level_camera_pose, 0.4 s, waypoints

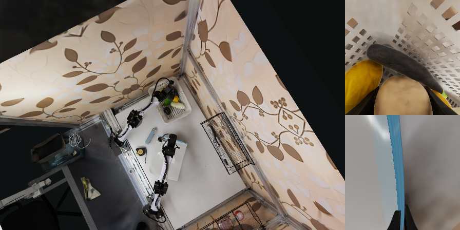R 2 1387 -61, 9 94 32, 24 -33 91, 5. L -8 1361 337, 34 88 32, 89 -19 -42, 65. Camera 1404, 0 99 11, 100 0 0
R500847235509594532524467591005 L498840334534588532589481458065

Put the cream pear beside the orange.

R503834225509595529526470592000 L496829332535588534589481458059
